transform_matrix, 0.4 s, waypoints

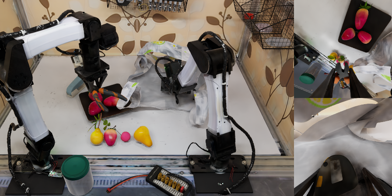R 444 -197 18, 81 -12 -58, -14 -99 1, 90. L 199 133 195, 3 5 -100, 70 -71 -2, 29. Camera -521 -55 756, 76 0 -65, 0 -100 0
right matrix: 0.574 -0.137 0.807 0.444 -0.071 -0.991 -0.117 -0.197 0.815 0.009 -0.579 0.018; gripper: 0.090
left matrix: 0.712 0.702 0.025 0.199 0.700 -0.712 0.047 0.133 0.051 -0.015 -0.999 0.195; gripper: 0.029

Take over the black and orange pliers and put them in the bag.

right matrix: 0.578 -0.136 0.805 0.443 -0.077 -0.991 -0.112 -0.197 0.813 0.003 -0.583 0.016; gripper: 0.091
left matrix: 0.709 0.704 0.027 0.199 0.702 -0.710 0.056 0.133 0.058 -0.021 -0.998 0.195; gripper: 0.000
